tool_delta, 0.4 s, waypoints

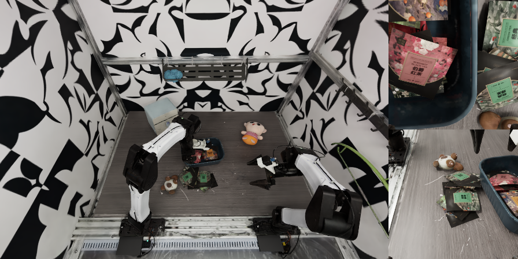R 257 698 310, -91 40 6, 7 0 100, 86. L -22 755 439, 12 99 -1, 9 -2 -100, 86. Camera 883, 0 78 63, 100 0 0

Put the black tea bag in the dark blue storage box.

R500500500500500500502 L465584478508502452501
